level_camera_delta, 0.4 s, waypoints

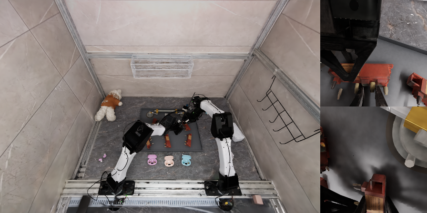R 210 871 563, -48 87 -13, 81 50 32, 26. L 182 864 518, 75 58 33, 40 0 -92, 15. Camera 902, 1 77 64, 100 -1 0

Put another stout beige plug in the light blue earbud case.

R500500500500500500494 L507503499500500500501
